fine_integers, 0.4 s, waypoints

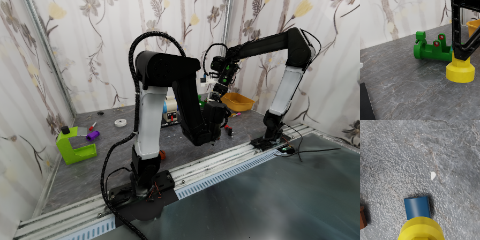R 257 -149 148, 2 40 -92, 76 -61 -24, 21. L 171 -40 138, 88 -46 -7, -47 -88 -13, 52. Camera -328 326 430, 80 -37 -48, -42 -91 0
25666,-14879,14759,-25190,-11444,-2695,2110,17060,-4031,13809,20351,-6389,19646,5170

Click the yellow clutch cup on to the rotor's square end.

23507,-10022,16259,-23568,-12604,-2723,0,17024,-3986,13535,20358,-6512,19538,5282
